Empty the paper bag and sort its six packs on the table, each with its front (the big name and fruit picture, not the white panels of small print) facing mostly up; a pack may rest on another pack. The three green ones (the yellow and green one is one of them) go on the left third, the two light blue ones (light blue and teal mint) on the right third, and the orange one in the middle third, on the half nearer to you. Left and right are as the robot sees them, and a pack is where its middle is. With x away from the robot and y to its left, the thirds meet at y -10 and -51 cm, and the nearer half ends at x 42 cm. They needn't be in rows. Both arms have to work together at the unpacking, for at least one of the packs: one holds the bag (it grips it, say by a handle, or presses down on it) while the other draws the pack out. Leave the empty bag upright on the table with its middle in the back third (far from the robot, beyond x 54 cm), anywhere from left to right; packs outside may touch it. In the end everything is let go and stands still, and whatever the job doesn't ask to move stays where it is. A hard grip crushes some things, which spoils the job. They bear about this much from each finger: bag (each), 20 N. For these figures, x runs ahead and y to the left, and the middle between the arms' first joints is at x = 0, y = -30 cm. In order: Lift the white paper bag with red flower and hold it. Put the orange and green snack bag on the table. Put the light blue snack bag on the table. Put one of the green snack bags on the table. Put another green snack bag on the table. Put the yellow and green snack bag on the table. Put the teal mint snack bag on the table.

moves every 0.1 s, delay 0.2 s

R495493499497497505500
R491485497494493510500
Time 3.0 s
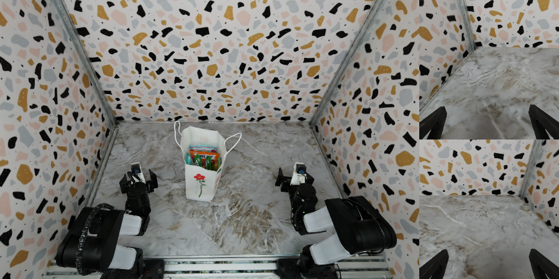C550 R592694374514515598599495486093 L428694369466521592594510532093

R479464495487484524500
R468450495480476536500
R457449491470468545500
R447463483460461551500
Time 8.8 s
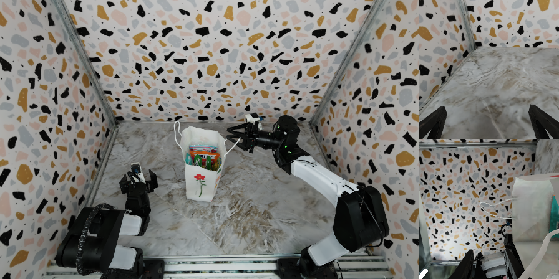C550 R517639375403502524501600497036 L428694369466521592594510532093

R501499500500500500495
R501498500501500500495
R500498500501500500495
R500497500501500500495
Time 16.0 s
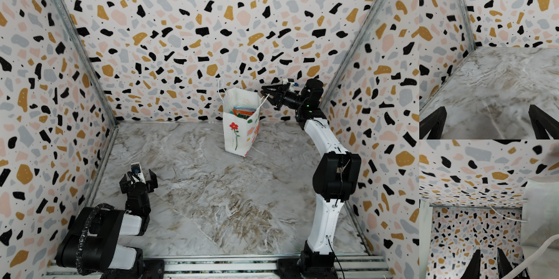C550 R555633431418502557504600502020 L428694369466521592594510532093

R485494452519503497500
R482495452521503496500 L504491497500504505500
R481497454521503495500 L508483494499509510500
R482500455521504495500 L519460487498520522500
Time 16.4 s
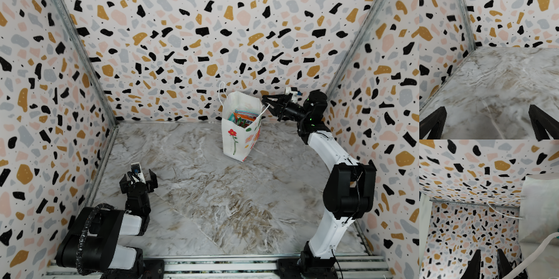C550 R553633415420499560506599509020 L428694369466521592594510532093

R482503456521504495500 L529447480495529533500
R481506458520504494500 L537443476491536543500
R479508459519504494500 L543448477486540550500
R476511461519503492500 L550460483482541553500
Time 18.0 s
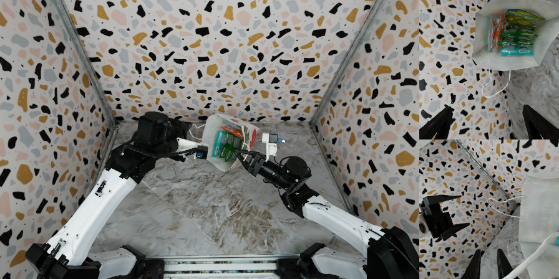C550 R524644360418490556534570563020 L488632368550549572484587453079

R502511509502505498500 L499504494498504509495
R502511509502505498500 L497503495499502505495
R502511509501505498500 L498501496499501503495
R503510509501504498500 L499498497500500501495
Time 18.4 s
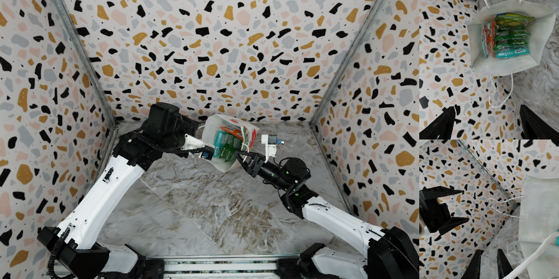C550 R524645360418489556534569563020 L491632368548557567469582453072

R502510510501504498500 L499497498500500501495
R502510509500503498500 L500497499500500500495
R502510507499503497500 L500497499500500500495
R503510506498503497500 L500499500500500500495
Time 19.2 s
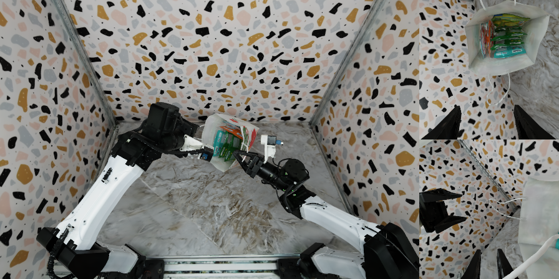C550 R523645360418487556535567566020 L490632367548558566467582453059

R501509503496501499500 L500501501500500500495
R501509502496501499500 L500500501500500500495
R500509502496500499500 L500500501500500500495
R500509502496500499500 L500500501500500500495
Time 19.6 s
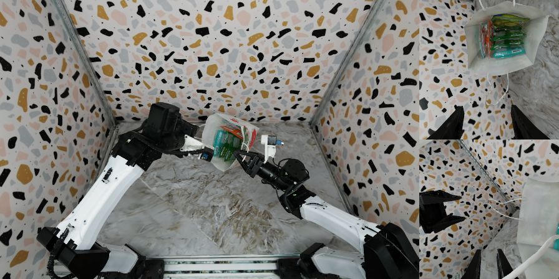C550 R524645361419487557536566566019 L490632367548558566467582453052

R500509502495500499500 L500500500500500499495
R500509502495500499500 L500499500500500499495
R500509502495500499500 L500499500500500499495
R500509501495500499500 L500499500500500499495
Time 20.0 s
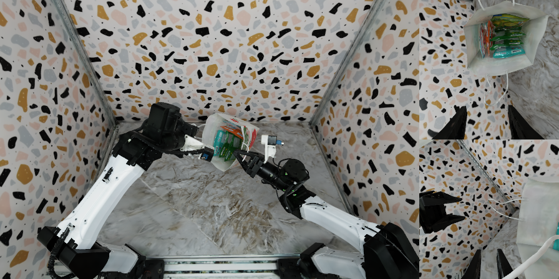C550 R524645361419487558536566566019 L491633367548558566467581452046

R500509501495500499500 L500499499500500499495
R500509501495500499500 L501499499500500499495
R500509501495500499500 L501499499500500499495
R500509501495500499500 L500499500500500499495
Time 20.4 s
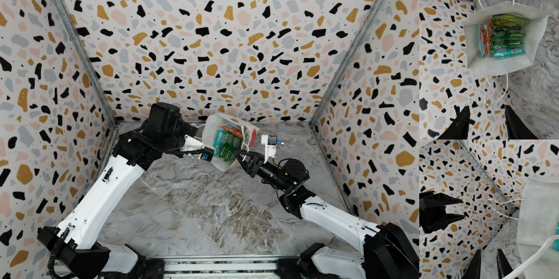C550 R524645361419487558536566566019 L491633367548558566467581452039

R500509501495500499500 L500499500500500500495
R500509501495500499500 L500499499500500499495
R500509501495500499500
R500509501495500499500
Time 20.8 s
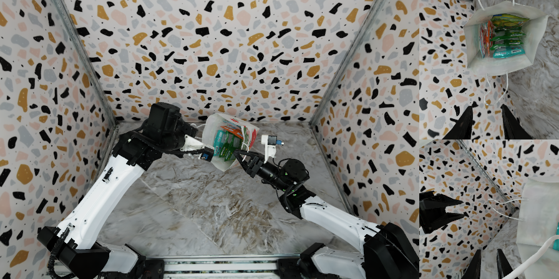C550 R524645361419487558536566566019 L491633367548558566467581452033

R500509501495500499500
R500509501495500499500
R500509501495500499500 L506505507
R500509501495500499500 L511511514
R500509501495500499500 L521523528
R500509501495500499500 L529537540
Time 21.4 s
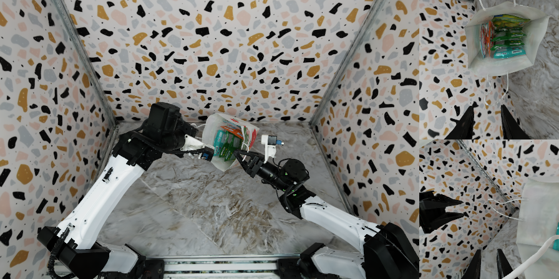C550 R524645361419487558537566566019 L491632367548557566468582453031

R500509501495500499500 L535545547
R500509501495500499500 L536544549500500501500
R500509501495500499500 L534538549501500499500
R500509501495500499500 L534534549
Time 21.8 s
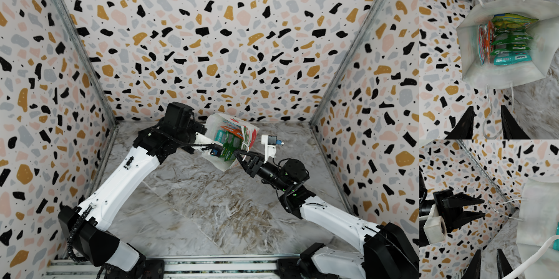C550 R524645361419487558537566566019 L499643378548559564467581451031

R500509501495500499500 L533532548
R500509501495500499500 L534527547503500498500
R500509501495500499500 L531520543502499498500
R500509501495500499500 L527517539501498499500
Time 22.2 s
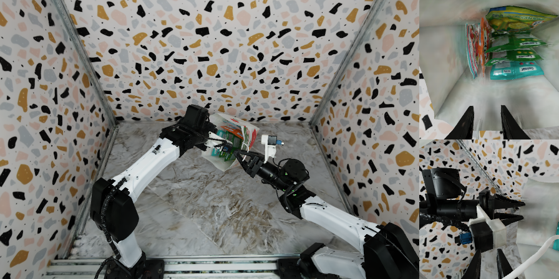C550 R524645361419487558537566566019 L509658392548561563466579449031

R500509501495500499500 L523516532500497499500
R500509501495500499500 L519518527499497500500
R500509501495500499500 L515518523499497501500
R500509501495500499500 L512516521
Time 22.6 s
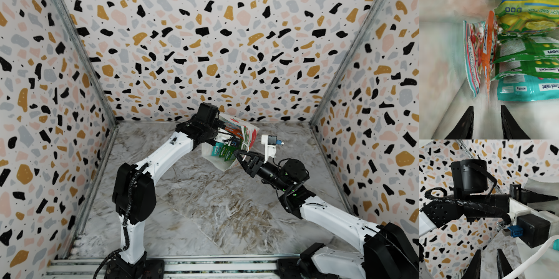C550 R524645361419487558537566566019 L517665403549561562467579448031

R500509501495500499500 L511516519
R499509500495499499500 L511515518
R498509499495498499500 L512516519
R497510498495497498500 L514517518
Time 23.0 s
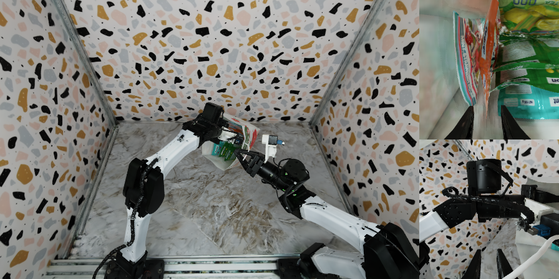C550 R524644362421486559538566565019 L521670409548562562468578447031

R497509498495497499500 L512513515
R497509498495498499500 L510510513
R498509499495498499500 L507505509
R498509499495498499500 L506502507
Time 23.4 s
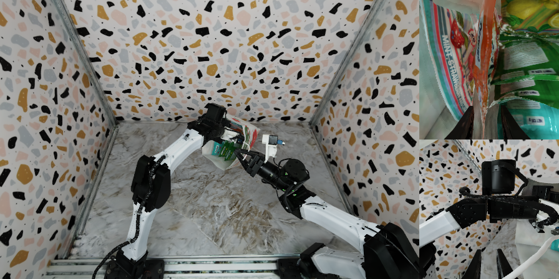C550 R524644362421486560538566565019 L524675413547563562467578446031

R497509498495498499500 L505501506502499500495
R497509498495497499500 L505501506502499500495
R497509498495498499500 L505501506502499500494
R498509499495498499500 L505501505502499500494
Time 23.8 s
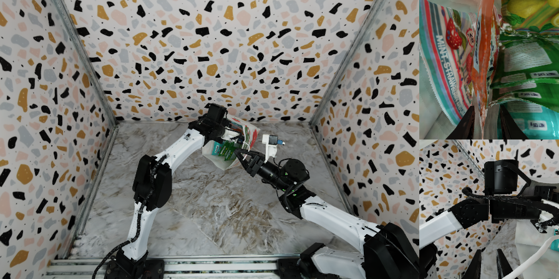C550 R525644362421486560538566565019 L524675414547563562467578446028

R498509499495498499500 L505500505502499500494
R498509499496498499500 L504500504501499500494
R497509498496497498500 L503500503501499500494
R497510498495497498500 L502500501500499499494
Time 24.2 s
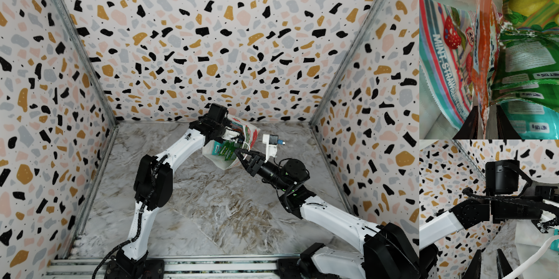C550 R525644362421486560538566565019 L525676415547562563467578447020

R496510497495497498500 L500501500500499499494
R496510497495497498500 L500501500500500499494
R496510497495497498500 L500501500500500499495
R496510497495497498500
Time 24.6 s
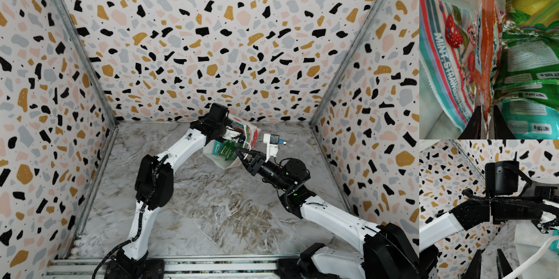C550 R525644363422486561538566565019 L525675415547562563467578448014

R495510497495497498500
R496510497495497498500 L500501500500500499507
R496510497495497498500
R496510497495497498500
R495511497495497498500
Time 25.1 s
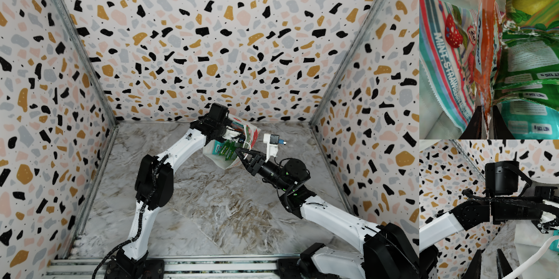C550 R525644363422486561538566565019 L525675415547562563467579448013

R495510497495497498500
R496510497495497498500
R496510497495497498500
R495510497495497498500
R495510497495497498500 L499500498
R495511497495497498500 L498498496
R496510497495497498500 L494493492
R495510497495497498500 L491487487501500499500
R495511497495497498500 L485479480
R496510498495497498500 L482470475502501499500
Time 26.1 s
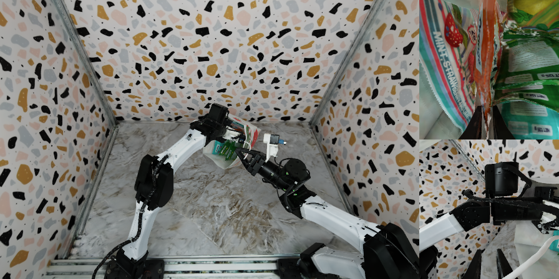C550 R525644363422486560538566565019 L525675415547561564468579448013

R498509499495499499500 L477458465502502500500
R499508501495500500500 L472449459503503501500
R499507501495500500500 L465440450502504502500
R499507501494500500500 L460435444502504503500
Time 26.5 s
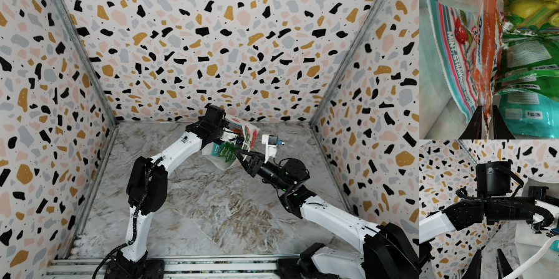C550 R524645361420487558538564567019 L521671410547559566470580448013

R499507501494500500500 L457433437503505502500
R500507502494500500500 L453436434503505502500
R500507502494500500500 L452441432504505501500
R500507502494500500500 L451447432504505500500
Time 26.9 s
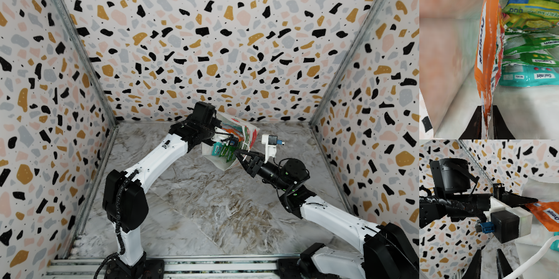C550 R524645361420487558538564567019 L511655395547558566470581450013

R499507501494500500500 L448458431502504502500
R499507501494500501500 L447467430500504504500
R499507501494500500500 L445491429493504512500
R500507502494500501500 L443514427487505520500
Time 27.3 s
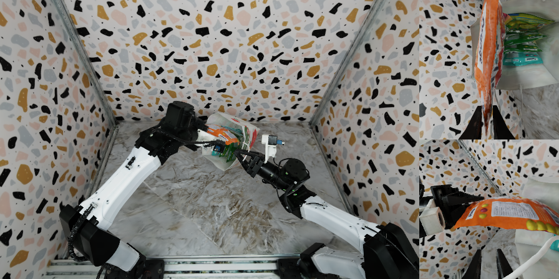C550 R524645361420487558538564567019 L498636377550552569473585455013

R500507502494500501500 L451538428480507523500
R500507502494500501500 L459550429475508521500
R499507501494500500500 L482560434471511511500
R499507501494500500500 L501565438469513500500
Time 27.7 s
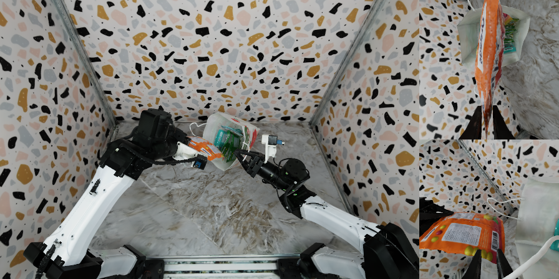C550 R524645361420487558538564567019 L484634358546562564464578450013

R499507501494500500500 L524567443466515487500
R499507502494500501500 L540564447465515478500
R500507502494500501500 L551555451465514471500
R500507502494501501500 L556547456466511467500
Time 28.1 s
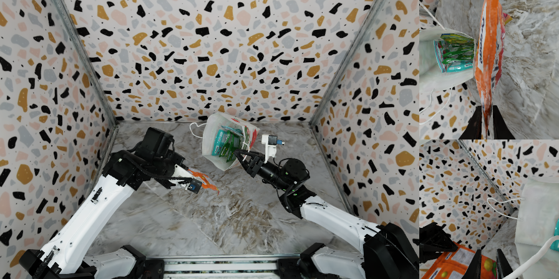C550 R524645361420487558538564567019 L485656343549578538458560432013

R500507502494500500500 L553537462463505466500
R499507501494500500500 L549532467460500468500
R500507502494500501500 L542527474454493472500
R499507501494500501500 L536524477449488475500
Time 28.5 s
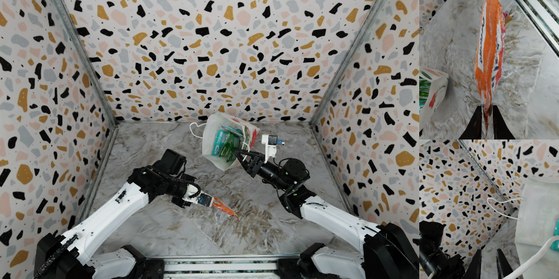C550 R524645361420487558538564567019 L499677332569572508468541414013

R500507502494500501500 L527519482443482480500
R499507502494500500500 L521515486438477484500
R500507502494501500500 L515512490433473489500
R499507501494500501500 L510511492429471492500
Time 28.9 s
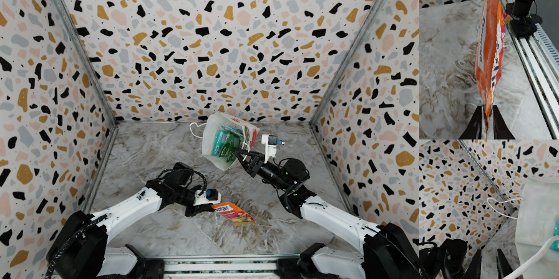C550 R524645361420487558538564567019 L509691327582557491491497400013

R500507502494500501500 L507511494426470494500
R500507502494500500500 L506512495425469495500
R500507502494500501500 L504513498428471496500
R499507501494500501500 L504513500433472496500
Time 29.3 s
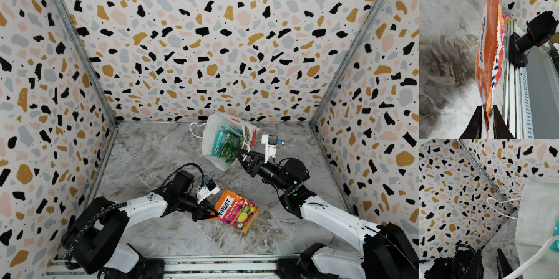C550 R524645361420487558538564567019 L512699325588545487522435427013

R499507501494500501500 L503513501451480495500
R499507501494500501500 L502513501468488495500
R500507502494501501500 L502507500485495494500
R500507502494501501500 L501502500495500494500
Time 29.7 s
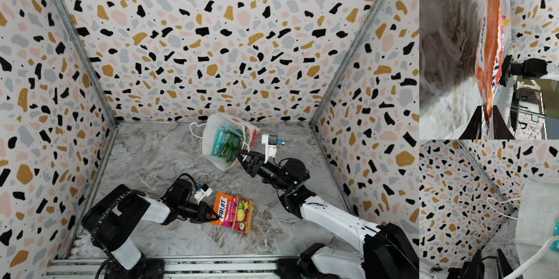C550 R524645361420487558538564567019 L513709325592538489537408489013

R500507502494500501500 L499497497500502495500
R499507501494500500500 L499495496501504496500
R499507501494500500500 L497496494501504497500
R500507502494500501500 L496498493501504498500
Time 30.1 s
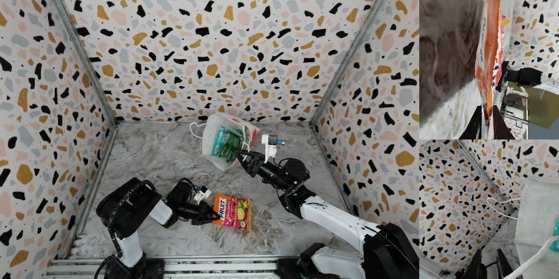C550 R524645361420487558538564567019 L514711326593535491535406501013

R500507502494501501500 L496499493501504498500
R500507502494500501500 L496499493501504499500
R500507502494500501500 L496500494501504499500
R500507502494500501500 L497500496501503499500
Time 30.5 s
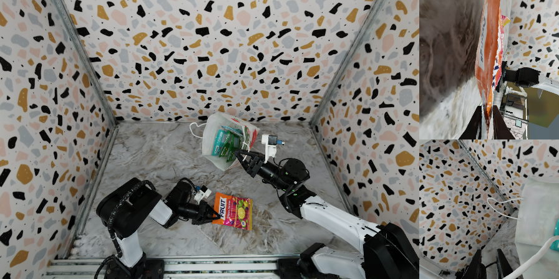C550 R524645361420487558538564567019 L515710326594533491534406501013

R499507501494500500500 L497501496
R499507501494500501500 L498501497
R499507501494500501500 L499501498
R500507502494500501500
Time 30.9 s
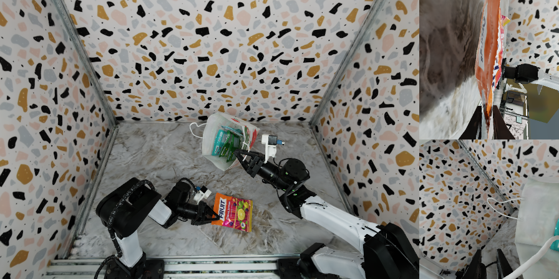C550 R524645361420487558538564567019 L514710325594532488532405499013

R500507502494501501500
R500507502494500501500
R499507502494500501500
R500507502494500501500
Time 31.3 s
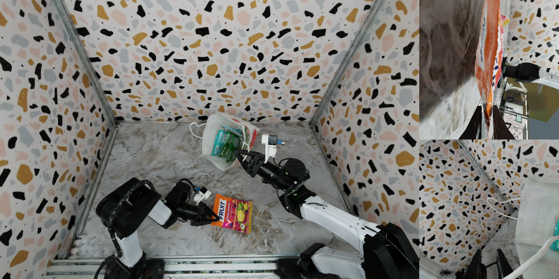C550 R524645361420487558538564567019 L514710324594533488533406499013

R499507501494500501500 L501499501500500500529
R499507501494500501500 L501499501500500500529
R499507502494500501500 L501499502500500500518
R500507502494501501500 L501499502
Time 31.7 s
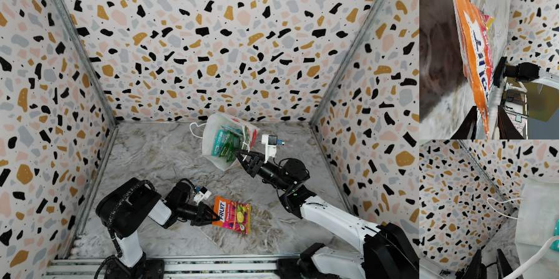C550 R524645361420487558538564567019 L514710324594532487533405499032

R500507502494501501500 L501499502
R500507502494500501500
R499507501494500500500 L491499503
R499507501494500501500 L481499504
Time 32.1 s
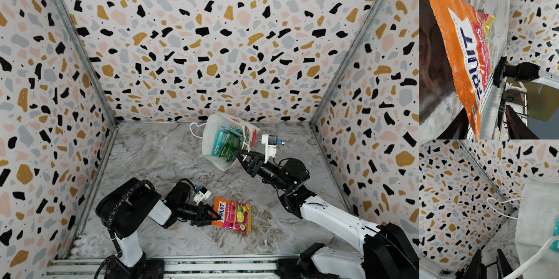C550 R524645361420487558538564567019 L514710324594532487533405499041

R500507502494500501500 L464498505
R500507502494500501500 L452500502500501501500
R500507502494500501500 L461493501515507503500
R499507501494500501500 L475486500529512506500
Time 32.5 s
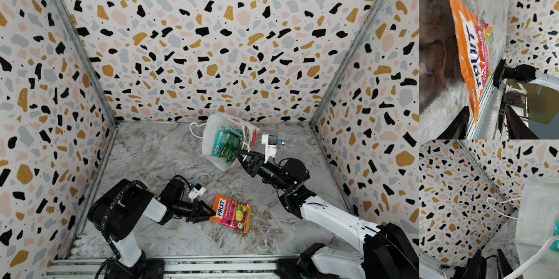C550 R524645361420487558538564567019 L507708329594532492532405498041

R499507501494500501500 L495477500547518509500
R499507501494500501500 L503474504558520512500
R500507502494501501500 L505474512564519516500
R500507502494501501500 L506474519567518518500
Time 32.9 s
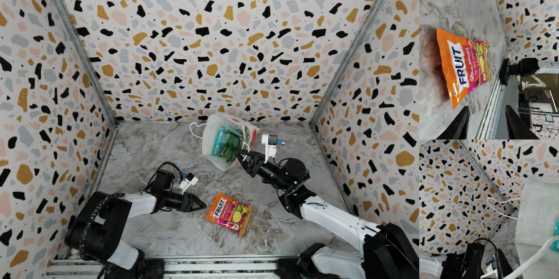C550 R524645361420487558538564567019 L500699334594535496531413461041

R500507502494500501500 L502471527567516521500
R499507501494500501500 L499469532566515523500
R499507501494500500500 L496464539564515526500
R500507502494500501500 L493460544562514528500
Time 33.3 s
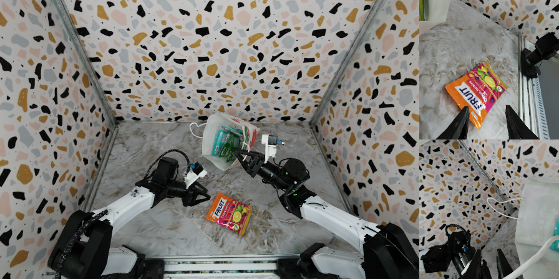C550 R524645361420487558538564567019 L503684340589544508525464410041

R500507502494500501500 L489456548559513531500
R500507502494501501500 L487457549557512534500
R499507501495500501500 L486459551554511535500
R499507501494500501500 L485461553553511536500
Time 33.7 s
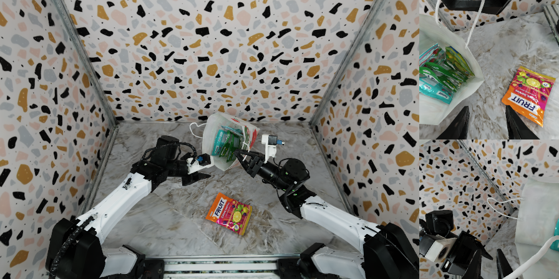C550 R524645361420487558538564567019 L503663355582549528512534407041

R500507502494500501500 L490471552545504538495
R500507502494501501500 L496480552538497539495
R500507502494500501500 L499496543526490534494
R500507502494500501500 L501507535516487529494
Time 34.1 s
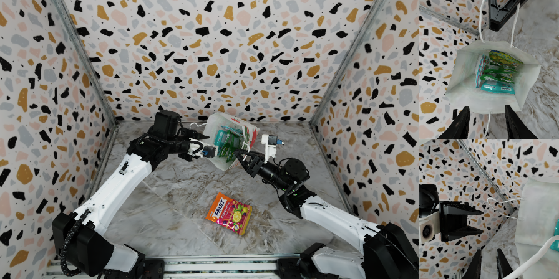C550 R524645361420487558538564567019 L501644371572550549486578440039

R500507502494500501500 L495513524508487520494
R499507501494500501500 L492512517503489513500
R499507501494500501500 L491509512501492507500
R499507501494500501500 L495507509500494504500
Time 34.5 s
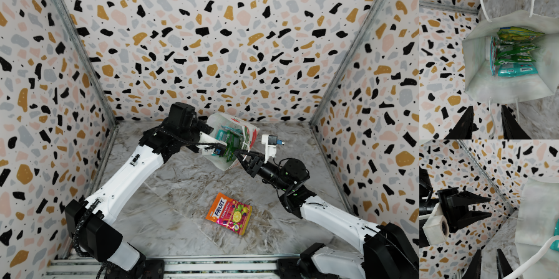C550 R524645361420487558538564567019 L503642379556555562469583454031

R500507502494501501500 L497506508500495503500
R500507502494501501500 L498506508500495502500
R500507502494500501500 L499505506499496502500
R499507501494500501500 L501503504
